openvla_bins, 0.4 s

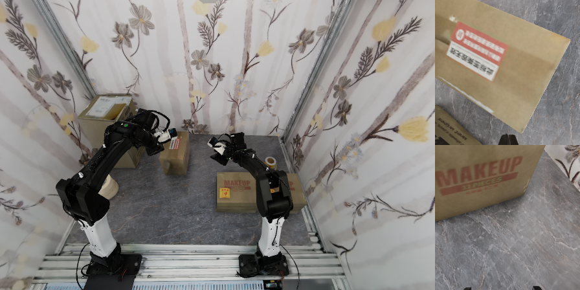R -17 49 937, -70 4 71, 44 -76 48, 41. L -267 12 828, 18 27 95, 41 86 -32, 0. Camera 883, 3 -67 -75

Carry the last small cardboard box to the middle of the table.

118 126 132 139 119 119 113 117 121 136 131 124 123 0
